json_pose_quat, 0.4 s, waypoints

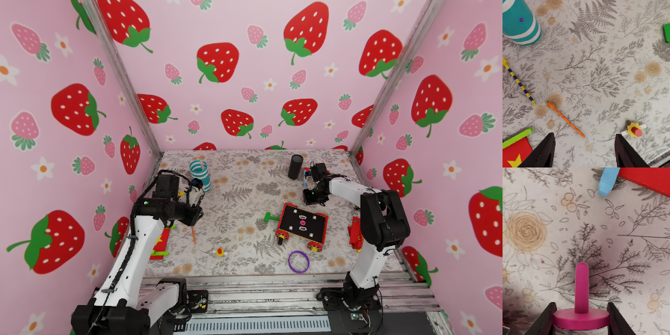R 395 -235 39, 30 4 -95, 15 -99 0, 46. L 253 256 190, 45 -26 -86, -49 -87 0, 53. Camera -132 66 863, 67 -2 -74, -2 -100 1
{"right": {"position": [0.395, -0.235, 0.039], "rotation": [0.010, -0.985, -0.074, -0.155], "gripper": 0.046}, "left": {"position": [0.253, 0.256, 0.190], "rotation": [0.070, 0.932, -0.244, 0.260], "gripper": 0.053}}

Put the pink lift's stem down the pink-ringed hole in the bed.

{"right": {"position": [0.402, -0.234, 0.059], "rotation": [0.010, -0.982, -0.074, -0.176], "gripper": 0.000}, "left": {"position": [0.253, 0.256, 0.191], "rotation": [0.070, 0.932, -0.244, 0.259]}}
